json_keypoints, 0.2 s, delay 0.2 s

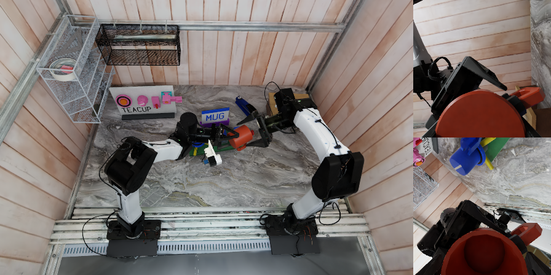R 288 -120 236, -2 84 -54, -67 -41 -62, 85. L 272 -80 229, -14 -99 1, 18 -3 -98, 66. Camera -180 50 950, 54 -3 -84, -3 -100 2
{"right": {"points": [290.1, -221.3, 300.8, 322.8, -98.7, 268.5, 252.3, -141.7, 204.0]}, "left": {"points": [289.3, 38.4, 228.5, 279.5, -81.8, 187.0, 264.3, -79.0, 271.6]}}

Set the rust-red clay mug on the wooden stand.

{"right": {"points": [290.0, -221.3, 299.6, 318.0, -101.6, 263.0, 257.0, -138.8, 207.2]}, "left": {"points": [289.3, 38.3, 228.6, 278.9, -81.7, 190.1, 264.9, -79.1, 268.6]}}
